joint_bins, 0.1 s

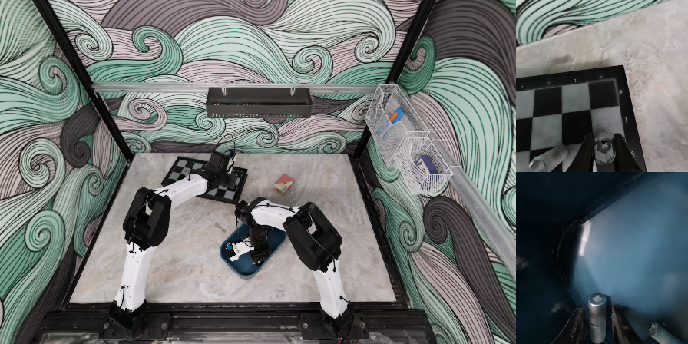R joints 42 118 77 -63 -14 -66, 207 -69 20, -32 2 -95, 91 28 -30, 27. L joints -26 131 100 -16 -3 -4, 541 44 89, 65 -25 -72, -37 -93 0, 19. Camera -131 -64 909, 65 -1 -76, 0 -100 1

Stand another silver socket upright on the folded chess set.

128 128 128 128 128 128 73 128 128 128 128 128 128 0
